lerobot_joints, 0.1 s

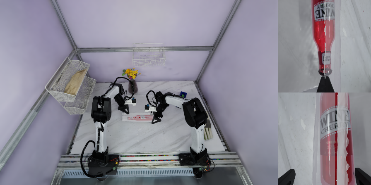R joints 27 119 84 -56 -37 -59, 290 -44 42, -30 52 -80, 94 0 -34, 93. L joints -11 128 104 -88 30 80, 327 154 77, -41 -43 -80, -90 3 44, 1. Camera -146 61 888, 65 0 -76, -2 -100 -1
{"right_j1.pos": 26.8, "right_j2.pos": 119.2, "right_j3.pos": 83.6, "right_j4.pos": -56.5, "right_j5.pos": -36.8, "right_j6.pos": -58.5, "right_grip.pos": 99, "left_j1.pos": -10.8, "left_j2.pos": 128.2, "left_j3.pos": 104.0, "left_j4.pos": -87.8, "left_j5.pos": 29.7, "left_j6.pos": 80.5, "left_grip.pos": 1}

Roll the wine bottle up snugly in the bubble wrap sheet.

{"right_j1.pos": 27.1, "right_j2.pos": 119.6, "right_j3.pos": 83.1, "right_j4.pos": -57.2, "right_j5.pos": -37.8, "right_j6.pos": -58.2, "right_grip.pos": 100, "left_j1.pos": -10.7, "left_j2.pos": 128.2, "left_j3.pos": 103.5, "left_j4.pos": -86.4, "left_j5.pos": 30.1, "left_j6.pos": 78.9, "left_grip.pos": 0}
